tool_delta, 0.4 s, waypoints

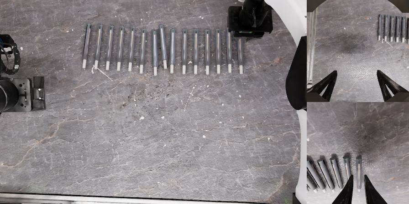R 233 801 463, 1 100 0, 100 -1 -4, 24. L -287 707 276, 0 89 46, 100 0 1, 94. Camera 838, 0 94 33, 100 0 0

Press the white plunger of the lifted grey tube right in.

R470514410500507499542 L500500500500500500501
